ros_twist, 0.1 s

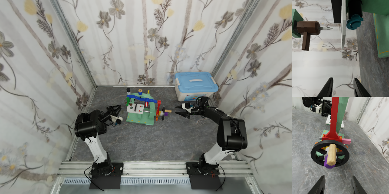R 348 -173 161, 23 94 -26, 95 -15 27, 40. L 393 264 127, 67 -74 -2, -2 1 -100, 32. Camera -126 60 897, 63 0 -78, 0 -100 0

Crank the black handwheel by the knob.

right_twist: {linear: {x: -0.003, y: -0.031, z: 0.006}, angular: {x: 0.00, y: 0.00, z: 0.00}}
right_gripper: {position: 0.040}
left_twist: {linear: {x: 0.003, y: 0.018, z: 0.007}, angular: {x: 0.00, y: 0.00, z: 0.00}}
left_gripper: {position: 0.032}
